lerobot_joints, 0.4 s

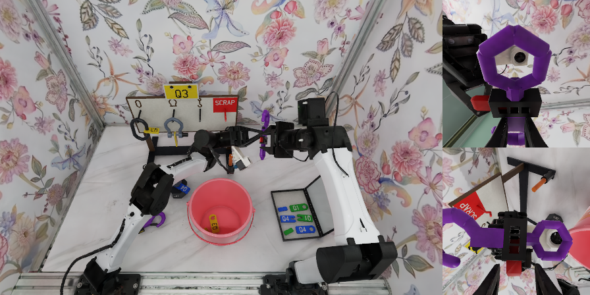R joints 5 83 97 -62 -30 96, 347 -193 344, 54 54 -64, -77 2 -63, 38. L joints -39 148 121 70 53 90, 396 -187 323, -15 -91 40, 53 -41 -74, 20. Camera -130 -55 880, 64 0 -77, 0 -100 1
{"right_j1.pos": 4.5, "right_j2.pos": 82.6, "right_j3.pos": 96.6, "right_j4.pos": -61.9, "right_j5.pos": -29.5, "right_j6.pos": 95.5, "right_grip.pos": 40, "left_j1.pos": -39.0, "left_j2.pos": 148.5, "left_j3.pos": 120.6, "left_j4.pos": 69.9, "left_j5.pos": 52.9, "left_j6.pos": 89.8, "left_grip.pos": 21}

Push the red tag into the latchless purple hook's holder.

{"right_j1.pos": 3.2, "right_j2.pos": 82.2, "right_j3.pos": 96.2, "right_j4.pos": -59.7, "right_j5.pos": -39.0, "right_j6.pos": 100.2, "right_grip.pos": 40, "left_j1.pos": -39.2, "left_j2.pos": 148.4, "left_j3.pos": 120.8, "left_j4.pos": 69.6, "left_j5.pos": 52.9, "left_j6.pos": 89.7, "left_grip.pos": 0}
